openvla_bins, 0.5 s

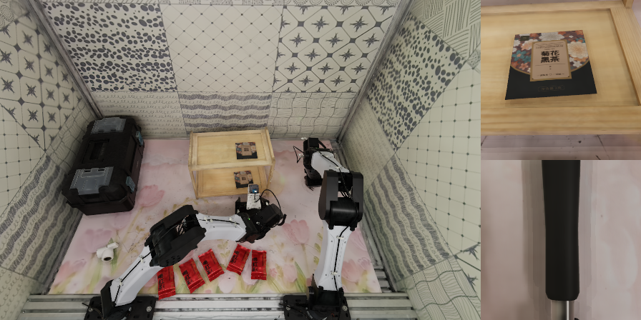R 331 93 1018, 39 44 81, -4 89 -46, 12. L 38 160 948, -10 -43 90, 99 -2 10, 83. Camera 882, 2 -63 -78

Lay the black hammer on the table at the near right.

126 172 94 128 127 128 15 119 165 90 108 144 147 215
